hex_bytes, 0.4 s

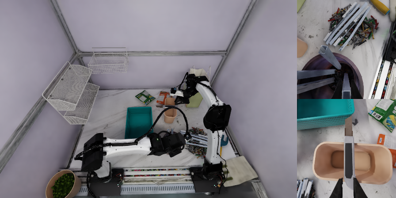R 201 697 556, -56 83 0, 5 3 100, 17. L 162 711 256, 53 78 34, 38 14 -91, 9. Camera 877, 0 76 65, 100 0 0

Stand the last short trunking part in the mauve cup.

7F67FD809800800800CD67F98047FA7EF7FB801EC1
